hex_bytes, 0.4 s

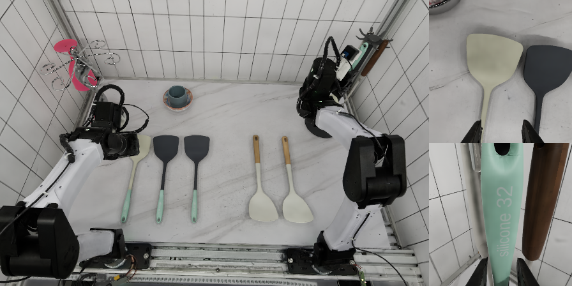R 432 547 620, 82 1 57, 57 2 -82, 24. L -254 717 433, 4 89 45, 98 -12 14, 35. Camera 850, 2 84 54, 100 -2 0

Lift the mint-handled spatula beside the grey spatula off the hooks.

800800800800800800FFF8008008008008008009BC
